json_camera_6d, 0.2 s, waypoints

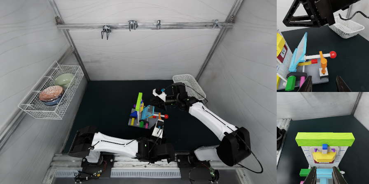R 86 65 725, -90 12 41, 18 -75 63, 23. L 119 206 667, 31 -49 82, 95 24 -21, 39. Camera 862, -1 -65 -76
{"right": {"position": [0.086, 0.065, 0.725], "rotation": [-0.384, -0.646, -0.660, 0.184, -0.754, 0.631], "gripper": 0.023}, "left": {"position": [0.119, 0.206, 0.667], "rotation": [0.096, -0.838, -0.538, 0.947, 0.243, -0.210], "gripper": 0.039}}

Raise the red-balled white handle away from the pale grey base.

{"right": {"position": [0.098, 0.066, 0.726], "rotation": [-0.390, -0.646, -0.656, 0.183, -0.753, 0.632], "gripper": 0.052}, "left": {"position": [0.118, 0.201, 0.673], "rotation": [0.116, -0.850, -0.514, 0.933, 0.271, -0.237], "gripper": 0.039}}
